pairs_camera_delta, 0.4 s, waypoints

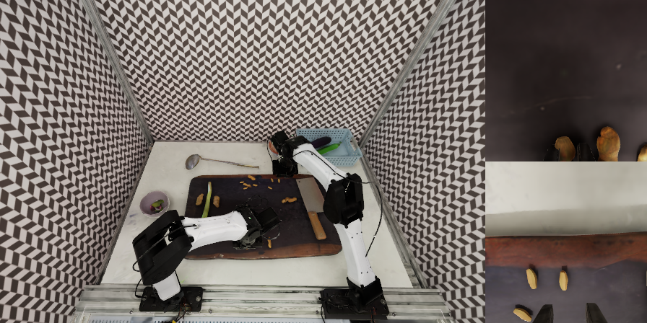R 173 64 960, -1 48 88, 100 1 1, 26. L 15 300 811, -1 50 87, 100 -2 2, 13. Camera 865, 1 -63 -77

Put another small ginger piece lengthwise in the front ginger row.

R: position x=-3 y=+2 z=+2 rotation rx=-0.2 ry=-0.2 rz=-0.5 grip=+1 | L: position x=+1 y=-2 z=+2 rotation rx=+1.4 ry=-0.1 rz=+0.1 grip=-13
